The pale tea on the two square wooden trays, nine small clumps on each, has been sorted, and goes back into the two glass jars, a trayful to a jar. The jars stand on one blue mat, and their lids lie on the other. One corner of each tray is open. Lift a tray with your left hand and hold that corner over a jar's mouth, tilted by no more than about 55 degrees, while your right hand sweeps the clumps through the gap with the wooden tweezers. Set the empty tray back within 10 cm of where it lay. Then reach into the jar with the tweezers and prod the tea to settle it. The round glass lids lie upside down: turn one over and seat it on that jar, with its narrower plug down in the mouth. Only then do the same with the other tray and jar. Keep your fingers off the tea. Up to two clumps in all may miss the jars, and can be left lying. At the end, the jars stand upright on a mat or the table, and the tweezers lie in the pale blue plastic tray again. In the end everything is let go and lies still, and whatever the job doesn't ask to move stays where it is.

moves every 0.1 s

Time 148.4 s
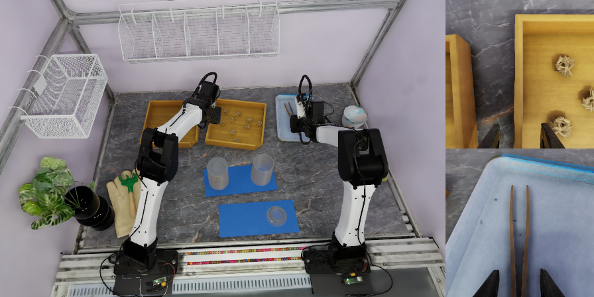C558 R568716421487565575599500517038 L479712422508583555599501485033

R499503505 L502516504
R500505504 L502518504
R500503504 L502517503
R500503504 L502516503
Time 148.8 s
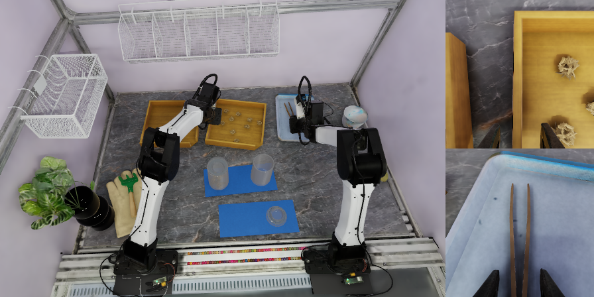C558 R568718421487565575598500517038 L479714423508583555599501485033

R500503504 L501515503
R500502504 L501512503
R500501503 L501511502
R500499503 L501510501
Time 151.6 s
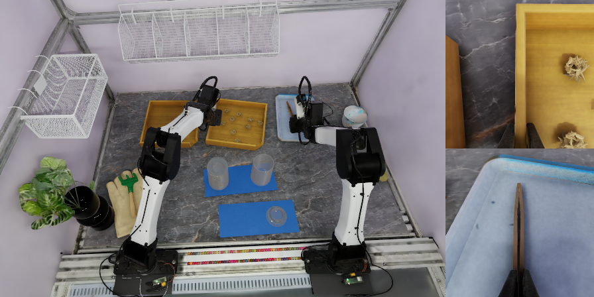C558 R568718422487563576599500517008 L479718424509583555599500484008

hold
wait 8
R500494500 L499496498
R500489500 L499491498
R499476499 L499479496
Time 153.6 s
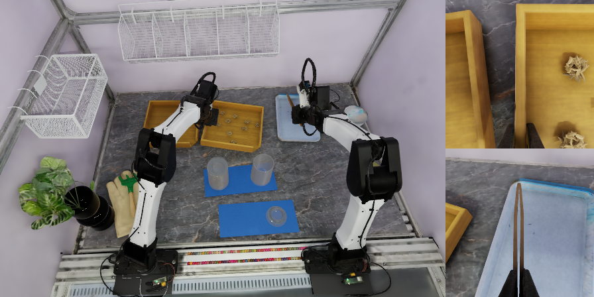C558 R564696414484569570598505517008 L475710416503587548599505485008

R484459476494498504493 L509445502511502493492
R481448473495498504493 L508444499512502493492
R483449480499497504493 L509445503512501493492
R483448478499497504493 L510442505513501493492
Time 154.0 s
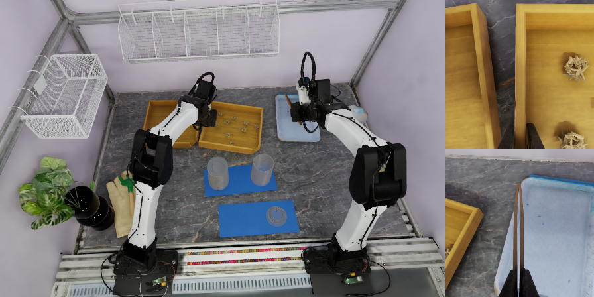C558 R560687408482573566598509517008 L474707412502588548599506485008

R483451474496497504493 L511441506514501492492
R481450471495497505493 L509441502513502492492
R484456475497498504493 L510444504513502492492
R484454473497498504493 L510442505514501492492
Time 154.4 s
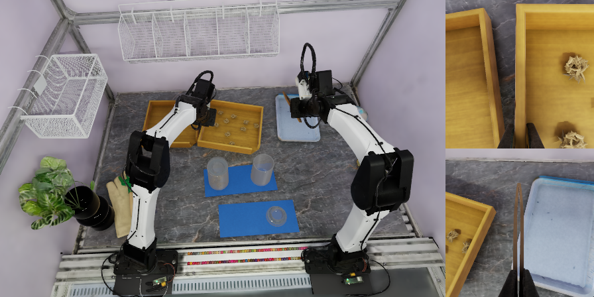C558 R557678404479575563598512518008 L473703410502587549599506485008

R484453470495498504493 L510443504513501492492
R482448468495497505493 L509443501513501492492
R485456472497497504493 L510446504513501492492
R486458468496497504493 L509445503513501492492
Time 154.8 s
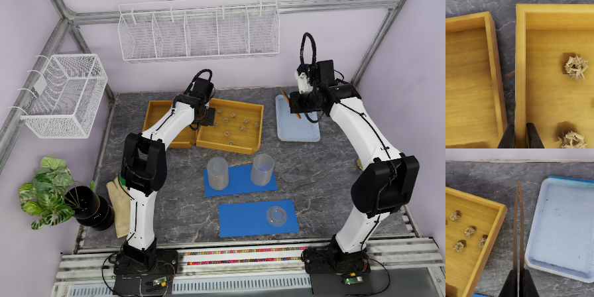C558 R552668399476576560597516518008 L472699408503586551599506485008

R485458465494498504493 L509444502513501492492
R482454463493497505493 L508443500513501492492
R477457458493497506493 L507440498513502492492
R476469451490497507493 L507438497513502492492
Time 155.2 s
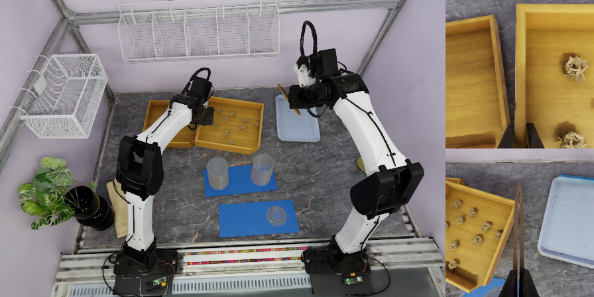C558 R547656392472578556596521519008 L472693405503585553599506484008

R479482452488497506493 L507442498513502492492
R479485450489497506493 L509445498513502493492
R478483449490497507493 L510449498512502493492
R478484450492497507493 L511451499512502493492
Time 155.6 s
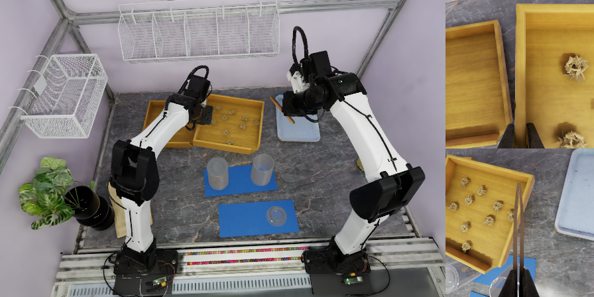C558 R541656382468583546595526518008 L471688403504583555599506484008

R477486448491497508493 L512453500512503492492
R477492447490497508493 L513454500513503492492
R479494451490497507493 L514455502513504492492
R478495451489497507493 L516454503515504492492
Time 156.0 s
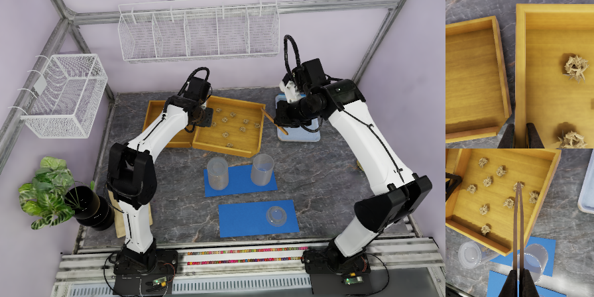C558 R532655369461584537592535518008 L472687399505583555598506482008

R478494451489498508493 L518452506516504491492
R480494453490498507493 L518452507516504491492
R480494451489498508493 L518450508517504490492
R480494451490498508493 L519451507517504490492
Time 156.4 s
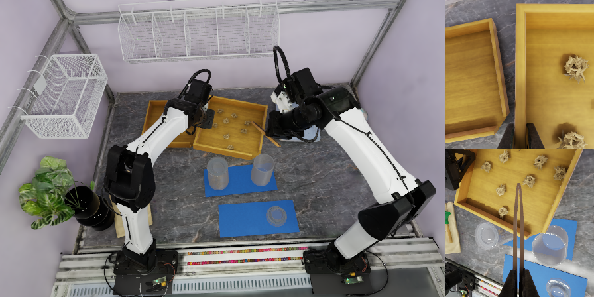C558 R526656359456585529590541516008 L473686398506582557598507480008

R481494453490498507493 L519452506516504490492
R483494457491498507493 L520452507516505490492
R486493464492498506493 L519453507515505491492
R490494468493498505493 L518454507514504491492
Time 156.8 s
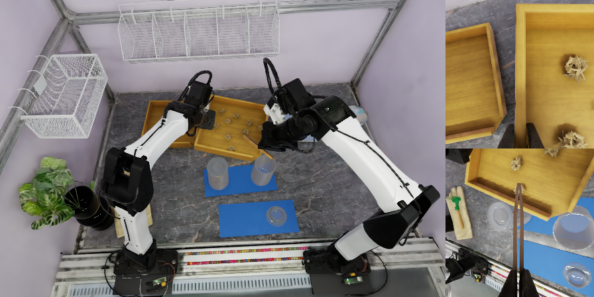C558 R519657348451585519587547514008 L474685397508580560597507479008

R492492472495498505493 L517455507514504491492
R494492474496498504493 L517455507514504491492
R496491478497499504493 L516456507513504491492
R496490480498499504493 L516455508513503491492
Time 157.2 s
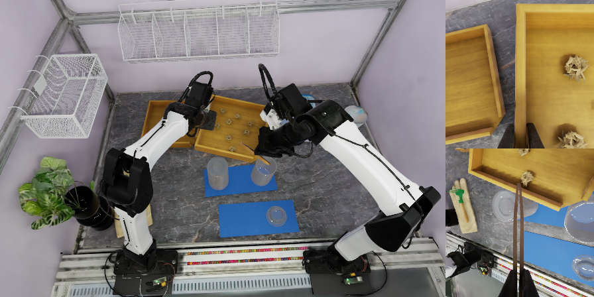C558 R517658343449585515586549512008 L475685396508579560597507478008

R497491481498498504493 L516455508513503491492
R497491481498498504493 L516455507513503491492
R496490482499498504493 L515455507514504491492
R497490483500498504493 L515455507514503491492
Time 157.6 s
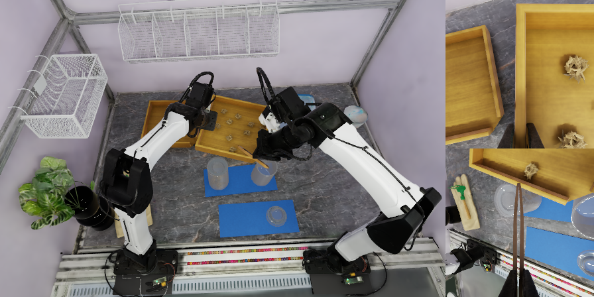C558 R515658341448585513586551510008 L476684396509579560597507477008

R499489486500498503493 L514455508513503491492
R501489489501498503493 L514455509513503491492
R501489490501498503493 L514456510513503491492
R501489490501498502493 L514456510513503491492
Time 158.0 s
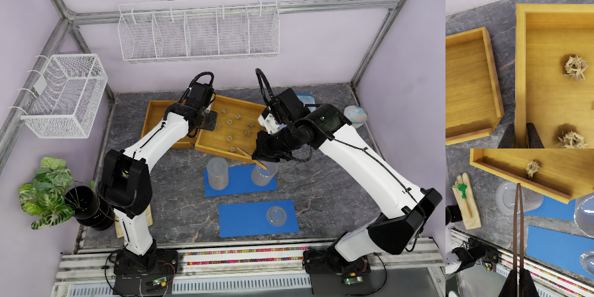C558 R515658340447584512585552510008 L476683396510578562597507476008

R502489490501498502493 L513459509512502491492
R502490491 L511466508509502492492
R502493492 L509477507506501494492
R501497495 L505488506503500496492
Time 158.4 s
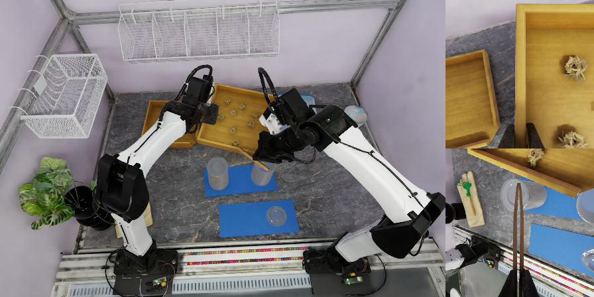C558 R515656338446583513584553511008 L479674398515571568597504474008

R500499498 L501499503
L500504500
L499504500
L499504500
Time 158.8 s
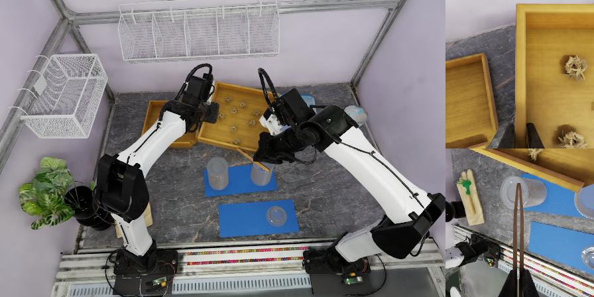C558 R515656337446583512584553511008 L480672398517570569597503474008

L499504500
L499504500
L499504500
L499503500
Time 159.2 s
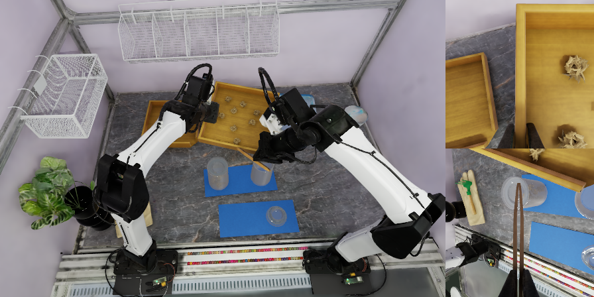C558 R515655337446583512584553511008 L480672398517570569597502475008

L499504500
L499503500
L499503499501500500492
L500504498503500500492
L500503495508500499492
L500500491512500498492
L500489490516500497492
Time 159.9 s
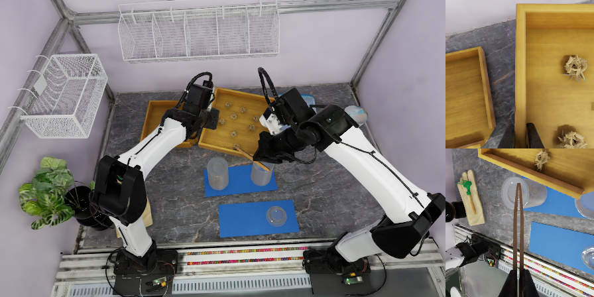C558 R515655337446583512584553511008 L480678395517569570597502474008

L501475495519500496492
L500467500521499496492
L499468501521499496492
L498473498520499497492
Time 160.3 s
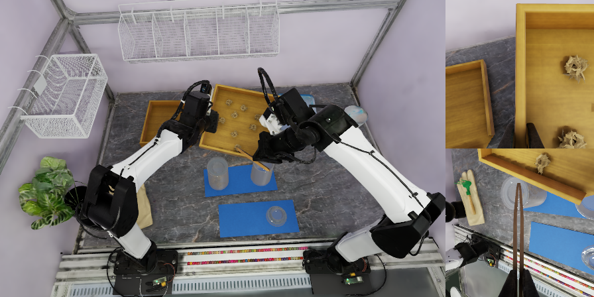C558 R515655337446583512584553511008 L480673393520557580597502474008

L497476496519499497492
L497477496518499498492
L497475496519499497492
L497473496519499497492
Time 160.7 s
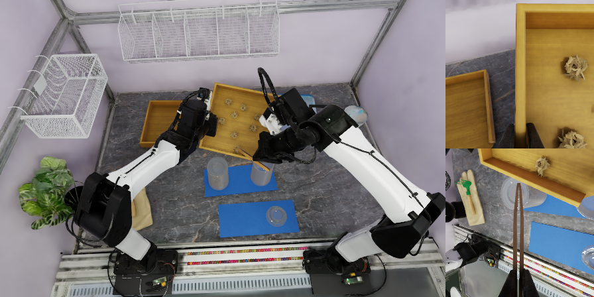C558 R515655337446583512584553511008 L480671391521546586597503474008

L497473494519499497492
L497473494519499497492
L496474494519499497492
L496476495517498497492
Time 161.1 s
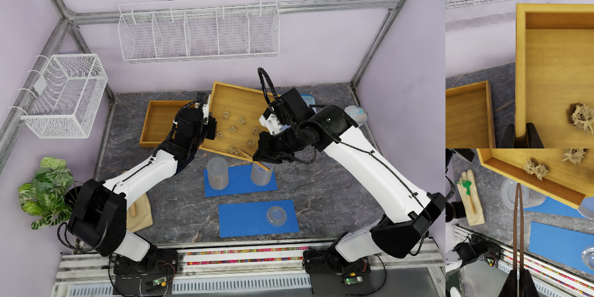C558 R515655337446583512584553511008 L480667389523535591596505474008

L496478497514498497492
L497481498511498498492
L496483499509498498492
L496486499507498499492
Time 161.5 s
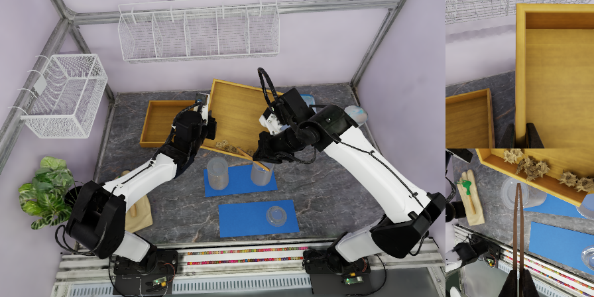C558 R515655337446583512584553511008 L480665389523529593597505474008

L496489498506498500492
L496491498505498500492
L497492498504499500492
L498494499503499500492
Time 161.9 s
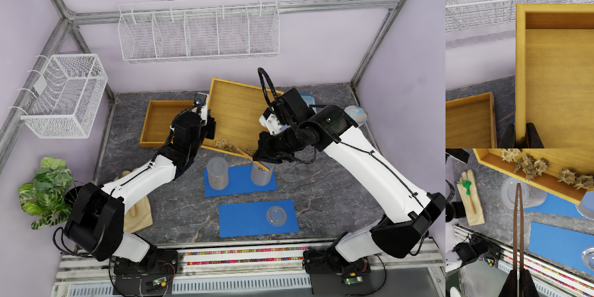C558 R515655337446583512584553511008 L479663388522526594597506476008

L499497500
hold
L500502500
L500503500
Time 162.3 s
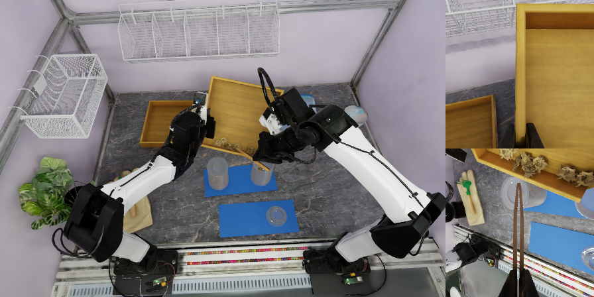C558 R515655337446583512584553511008 L479662388521523595597506477008

L500503500
L500503500
L500502500
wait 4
R505505502
R510510504
R514518507500500499493
R516521507
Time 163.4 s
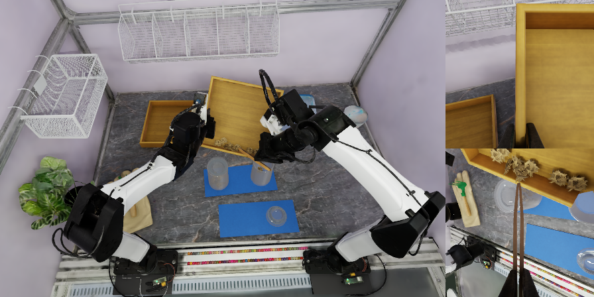C558 R517660339448584512585551511008 L479662388521524595597506477008

R514517505
R509508501
R505504500502498502493
R503504500502498502493
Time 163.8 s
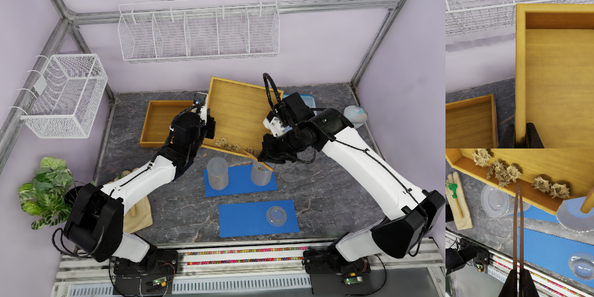C558 R519664342448585512586551512008 L479662388521524595597506476008

R503506500
R504507500
R504506500
R503506500
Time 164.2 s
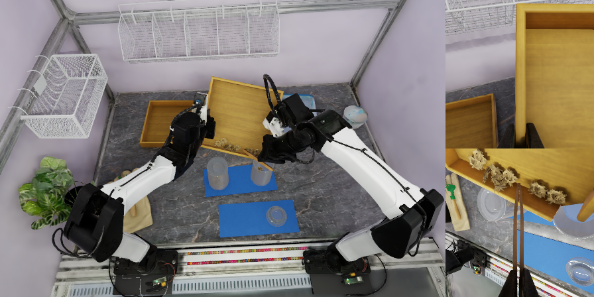C558 R520667343448585513585550513008 L479662388521524595597506476008

R503507500
R503506499
R503503498
R502502497
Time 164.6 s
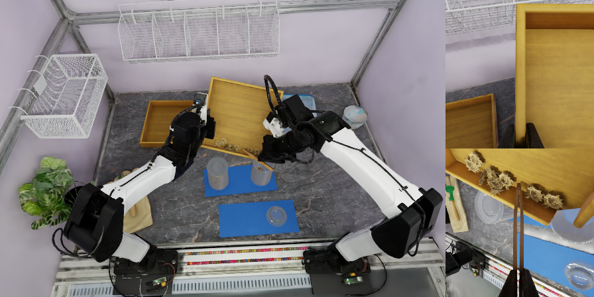C558 R520668344448584513585551513008 L479662388521524595597506476008

R502501496
R502501495
R502502495
R502501496
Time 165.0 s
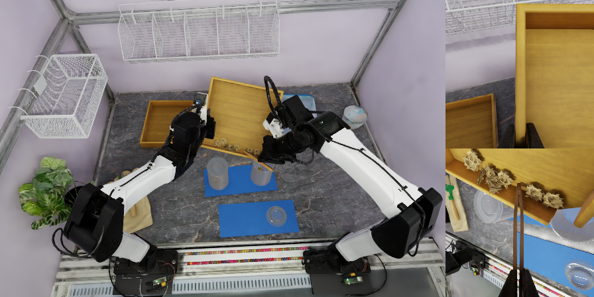C558 R520669344448584512585551513008 L479662388521524595597506476008

R502498497
R501497498
R501498498
hold
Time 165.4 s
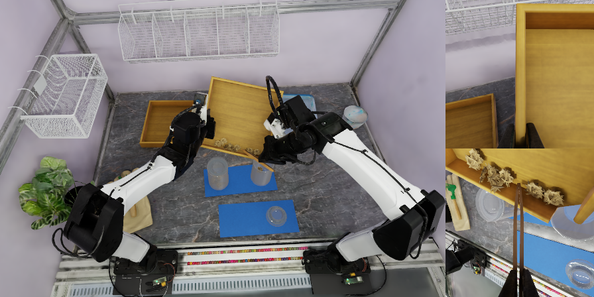C558 R521668343447584512584552513008 L479662388521524595597506476008

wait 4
R502502501
R504503501
R510504500
R514504499500500499493
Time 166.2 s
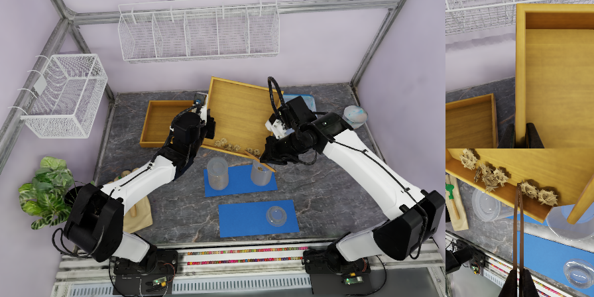C558 R522669343447584512584552512008 L479662388521524595597506476008

R519503497
R523503496
R525503493500500497493
R525503491499500497493
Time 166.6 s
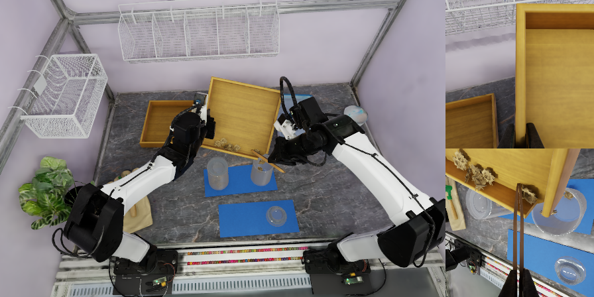C558 R529669343446583514584552512008 L479662388521524595597506477008

R525505489499500497493
R524506487498499497493
R523506486498499498493
R522506486498499498493
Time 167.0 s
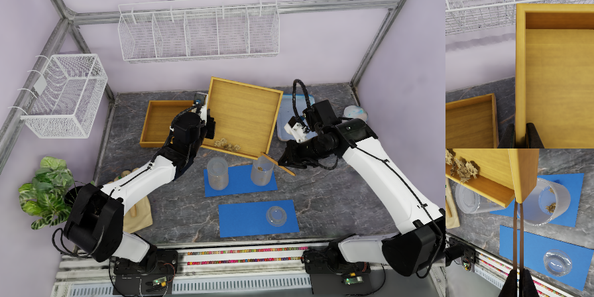C558 R536670341447584515585551512008 L479662388521524595597507477008

R518502484
R515498483
R506490481
R500485480
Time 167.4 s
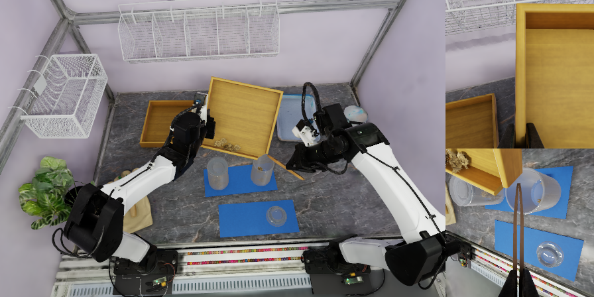C558 R541669337448584514586551512008 L479662388521524595597507477008

R489479483
R480472487
R469474495499500501493
R464482503498502501493
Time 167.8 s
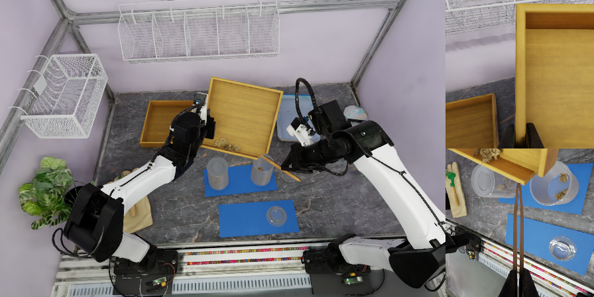C558 R534661333445583513584552517008 L479662388521524595597506477008

R474494507496504499493
R472498513496505500493
R467495517498505501493
R468493516500504501493
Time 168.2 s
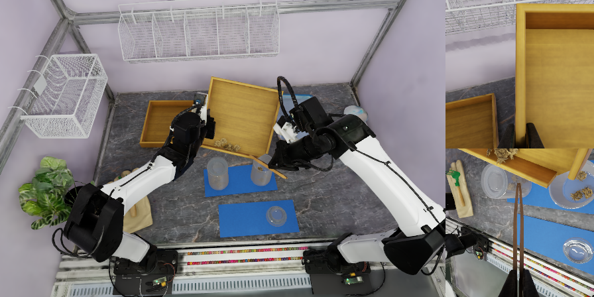C558 R525660334446583510584553515008 L479662388521524595597506477008

R467493517501504502493
R471494516501504502493
R472494515501504502493
R474494514501503501493
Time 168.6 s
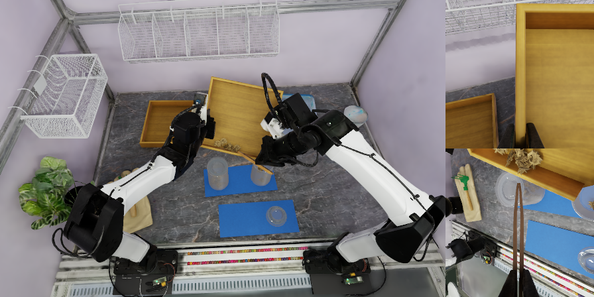C558 R516660337444582510583555514008 L479662388521524595597506477008

R481496512501503501493
R484496511501503501493
R486497510501503500493
R485496509
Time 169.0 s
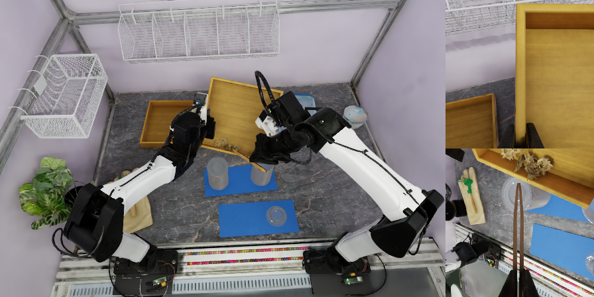C558 R512659338443582510582555513008 L479662388521524595597506477008

R484496509
R485497509
R486498509501502501493
R487498509
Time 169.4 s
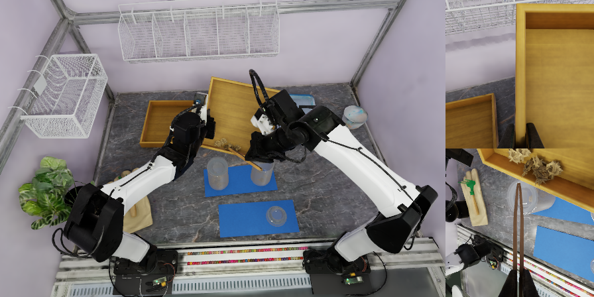C558 R510658339443582510582555513008 L479662388521524595597506477008

R490498507
R491498506
R492498505
R492498505
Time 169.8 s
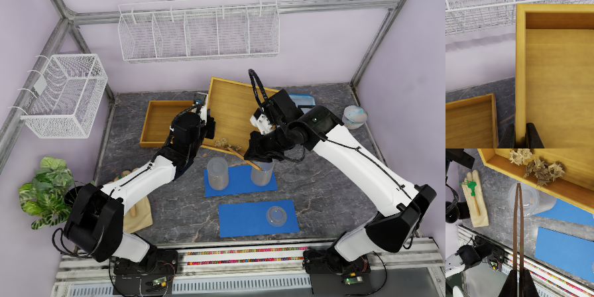C558 R509658340443581511582556513008 L479662388521524595597506477008

R493498505
R494499505
R497500504
R499500502
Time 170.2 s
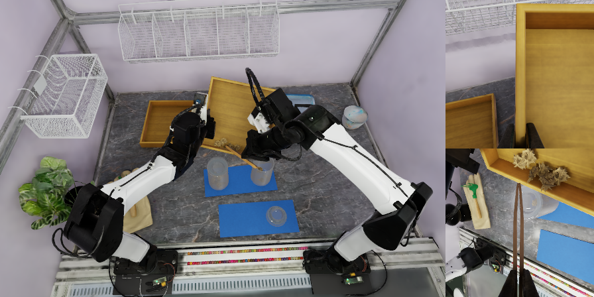C558 R507658341443581512582556512008 L479662388521524595597506477008

hold
hold
hold
R494500502
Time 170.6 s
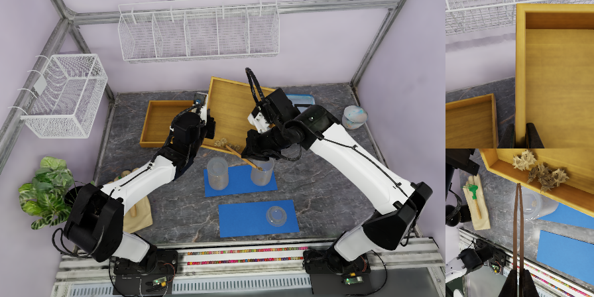C558 R507658341443581512582556512008 L479662388521524595597506477008

R487501505500500501493
R475504511500500502493
R469507514499500503493
R472506514499500503493
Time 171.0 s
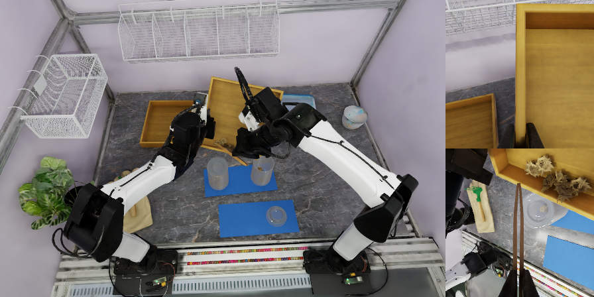C558 R499660344442581511581557513008 L479662388521524595597506477008

R478508514500500503493
R484508512500501503493
R486508511500500503493
R490506507
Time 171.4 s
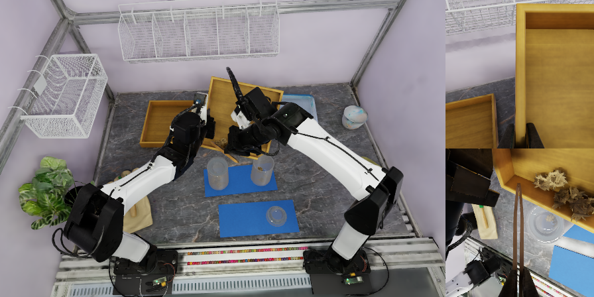C558 R494663348441580512581558512008 L479662388521524595597506477008

R494507506
R497507504
R498508504
R500512504
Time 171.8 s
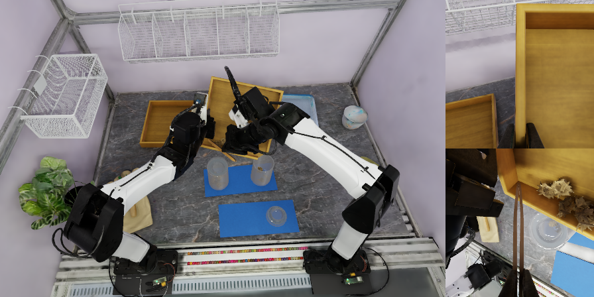C558 R493663350439578513579559513008 L479662388521524595597506477008

R502515503
R503518503
R502517503
R502515503
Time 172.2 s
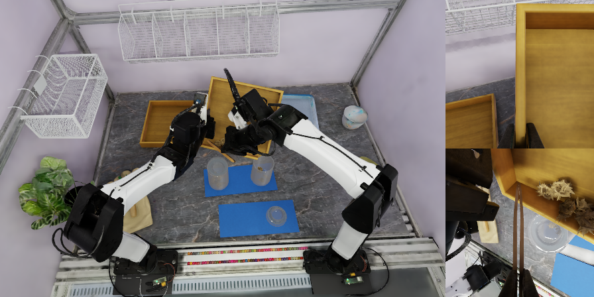C558 R492665350439578513579560513008 L479662388521524595597506477008

R503512502
R503511501
R504510500
R504510500
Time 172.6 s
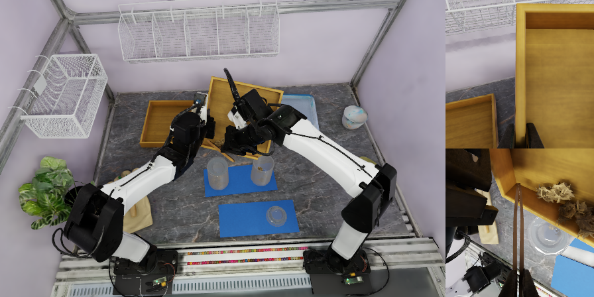C558 R492666350439578513579560513008 L479662388521524595597506477008

R504510500
R503508500
R501505499
R500503499
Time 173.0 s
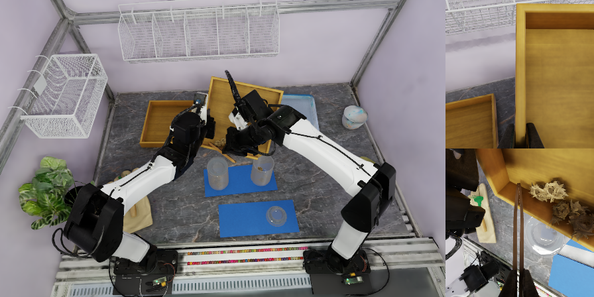C558 R493668351439579511579559512008 L479662388521524595597506477008

hold
hold
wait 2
R502501500
R504502500
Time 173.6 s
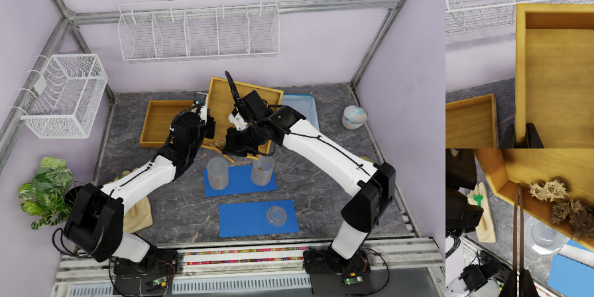C558 R493668351439579511579559513008 L479662388521524595597506477008

R510503500
R515503499
R521502496500501498493
R527501493500502496493
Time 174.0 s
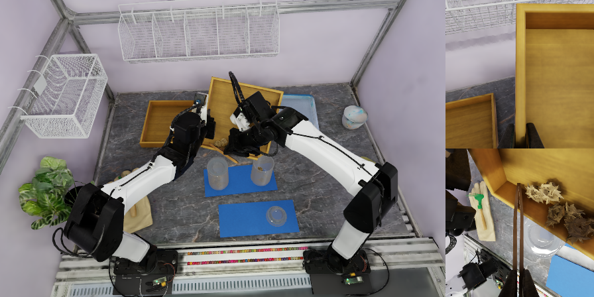C558 R494670351437577509577562514008 L479663388521525595597506476008

R532500492500503495493
R536500490500503494493
R537500490500503493493
R537499490500504493493
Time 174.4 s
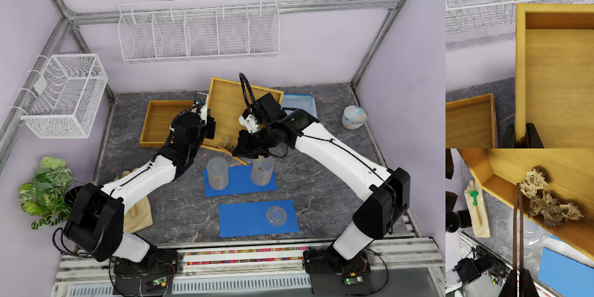C558 R502670349438578509578561514008 L479663388522525594597506476008

R536499489500503493493
R536500489500503493493
R536500489500503493493
R536500489500503493493
